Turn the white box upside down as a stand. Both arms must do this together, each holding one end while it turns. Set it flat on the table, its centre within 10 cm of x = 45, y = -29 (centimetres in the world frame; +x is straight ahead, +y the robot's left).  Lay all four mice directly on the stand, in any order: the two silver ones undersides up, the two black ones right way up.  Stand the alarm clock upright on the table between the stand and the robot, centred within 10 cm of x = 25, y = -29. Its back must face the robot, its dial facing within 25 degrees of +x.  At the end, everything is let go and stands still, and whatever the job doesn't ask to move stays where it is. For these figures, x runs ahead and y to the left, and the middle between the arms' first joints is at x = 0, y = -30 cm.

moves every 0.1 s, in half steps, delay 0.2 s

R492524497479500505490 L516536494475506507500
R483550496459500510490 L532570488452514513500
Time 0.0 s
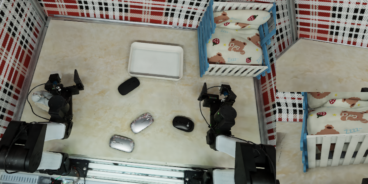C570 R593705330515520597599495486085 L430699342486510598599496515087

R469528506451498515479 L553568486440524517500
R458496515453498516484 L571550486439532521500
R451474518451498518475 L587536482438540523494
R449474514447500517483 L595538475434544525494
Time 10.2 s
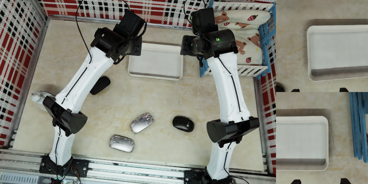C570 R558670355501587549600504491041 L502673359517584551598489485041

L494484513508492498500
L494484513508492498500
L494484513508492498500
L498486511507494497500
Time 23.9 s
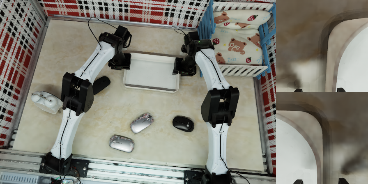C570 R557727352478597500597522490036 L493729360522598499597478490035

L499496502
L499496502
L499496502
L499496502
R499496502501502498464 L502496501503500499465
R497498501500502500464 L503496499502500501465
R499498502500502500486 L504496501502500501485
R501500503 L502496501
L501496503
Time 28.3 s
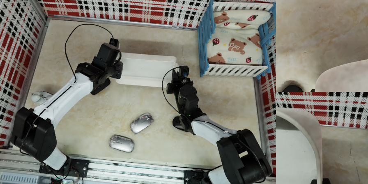C570 R547698344487523596599502513003 L485700350521578559596495472002

R502470497520502489500 L507420532581500492499
R503476495517504490500 L508418527581500492499
R503480495517504490500 L506416523581500492499
R503482495516506491500 L504414519582498493499
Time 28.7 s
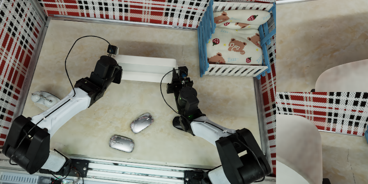C570 R548696345489519597599496512003 L485698351523559577596499471002

R503482495516506491500 L503410514583498492499
R505476493518506491500 L500410510582498491499
R506472495520508492500 L501416506580498490499
R508478496523508494500 L502440504569500492499
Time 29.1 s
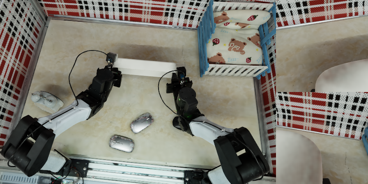C570 R547694345490515598599492511003 L484696352524532592596507473002

R506482495527508497500 L501460498559500492499
R505502493524506500500 L501484496547500496499
R506514492520504502500 L501496496536500498499
R506508492517502504500 L503488495530500499499
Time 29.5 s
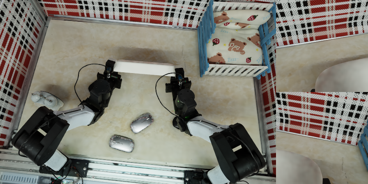C570 R547697346493509599599487508003 L484699352524516596596508475002

R507508490514502505500 L502486494525502503499
R507506490512502504500 L502486494522502503499
R507514490509502504500 L502494494519502504499
R508518488506502502500 L500498493517500504499
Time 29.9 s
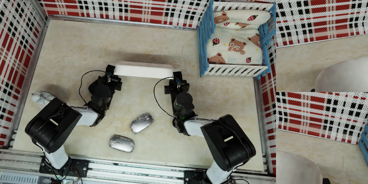C570 R547700346493507599599487508003 L484703353524512596596509475002

R508512488506502502500 L500492493517500504499
R508508488 L500488493515500506499
R508508488504504501500 L500488493513502506499
R508510488 L500492493513502506499
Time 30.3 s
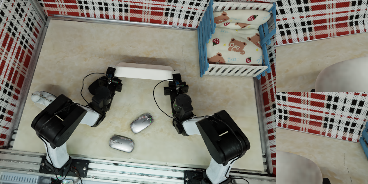C570 R547704346493507599599487508003 L484707352524512596596509475002

R508514488500502500500 L500498493510502507499
R509518487 L498502492510502507499
R509516487 L498502492507502507499
R509516487 L498500492507502507499
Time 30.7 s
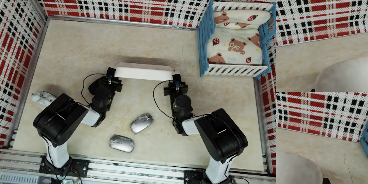C570 R547704346493506600599487508003 L484707353524511597596510475002

R509516487 L498500492507502507499
R509516487 L498502492507502507499
R509516487 L498500492507500507499
R508514488 L498500492505500506499
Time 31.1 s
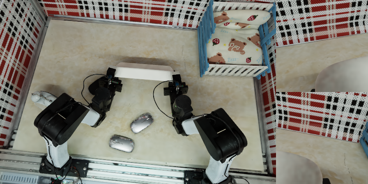C570 R547705346493506600599487508003 L484707352524510597596510475002

R506512492 L496500495505500506499
R502510497 L495500497504500505499
R503508499
R504506501
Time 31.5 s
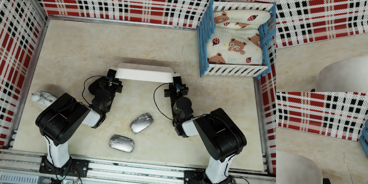C570 R547706344493505600599487508003 L485707351525509597596511475002

R504506501
R503506499
R503506499
R503506499
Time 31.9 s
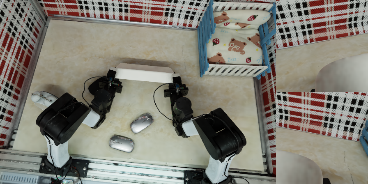C570 R547706344493505600599488508003 L484706351524508597596512475002

R503506499
R503506499
R503506499
R503506499
R500506500
R500504500
R500504500
R503504499498500496514 L500502500499500502514
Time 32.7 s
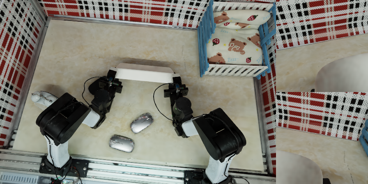C570 R547706344493505600599488508003 L484706351524508597596513475002

R503502499499502497507 L497500501499500502509
R502486494506502502500 L495500494499496497506
R500464493515502506500 L490492490502494487500
R499462477517504507500 L488492475501490481500
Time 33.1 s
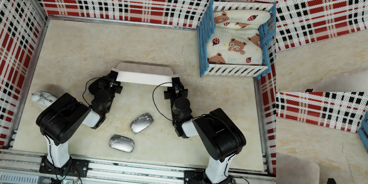C570 R549711343496513599598484507010 L484708351524510597594522474011

R502466465520508506500 L483494464502486480500
R502472455517510507500 L482502456500484478500
R498474453516512509500 L480502455499482477500
R500484451510512507500 L480512452493480478500
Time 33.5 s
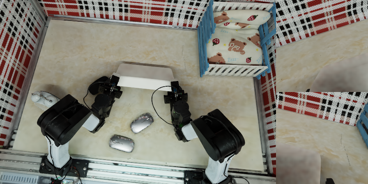C570 R549715337498517598598480505010 L483712344523514596593526474011

R499494448503514507500 L477520448488478482500
R499498446497516508500 L480524445482476483500
R498502443492516509500 L478526444478474482500
R494494442488516511500 L479518442476472481500
